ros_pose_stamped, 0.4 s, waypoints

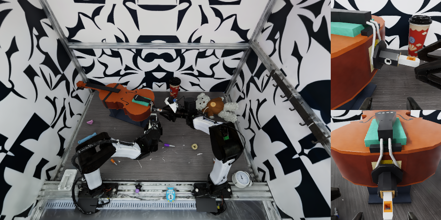R 409 -34 181, 33 91 -26, 93 -35 -5, 40. L 352 17 166, 99 0 -11, 0 -100 -1, 33. Camera -137 -39 897, 61 -1 -79, 0 -100 1
right_pose: {position: {x: 0.4093, y: -0.0336, z: 0.1810}, orientation: {x: -0.660, y: -0.439, z: -0.491, w: 0.361}}
right_gripper: {position: 0.0402}
left_pose: {position: {x: 0.3522, y: 0.0174, z: 0.1665}, orientation: {x: -0.746, y: 0.004, z: -0.666, w: 0.003}}
left_gripper: {position: 0.0328}

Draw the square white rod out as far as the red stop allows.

right_pose: {position: {x: 0.4173, y: -0.0197, z: 0.1720}, orientation: {x: -0.662, y: -0.441, z: -0.485, w: 0.364}}
right_gripper: {position: 0.0407}
left_pose: {position: {x: 0.3521, y: 0.0176, z: 0.1665}, orientation: {x: -0.746, y: 0.004, z: -0.666, w: 0.003}}
left_gripper: {position: 0.0331}
